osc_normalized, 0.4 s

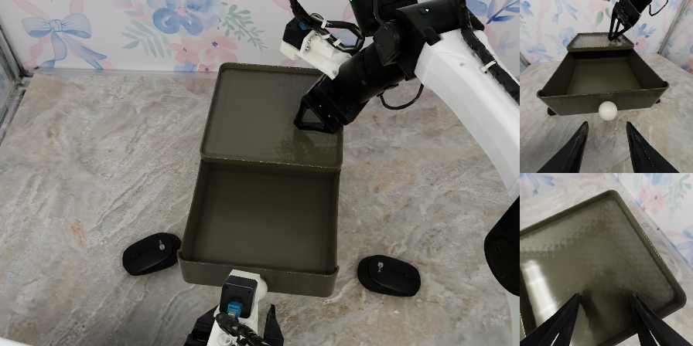R 442 -43 224, 27 51 -81, 86 -51 -3, 68. L 139 39 187, 92 -14 -35, -16 -99 -1, 49. Camera -111 11 778, 61 3 -79, 4 -100 -1

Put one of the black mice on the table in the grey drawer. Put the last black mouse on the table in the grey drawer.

[-0.024, -0.025, 0.012, -0.049, 0.049, -0.017, -0.47, -0.043, 0.009, 0.016, 0.000, 0.000, 0.000, -0.09]
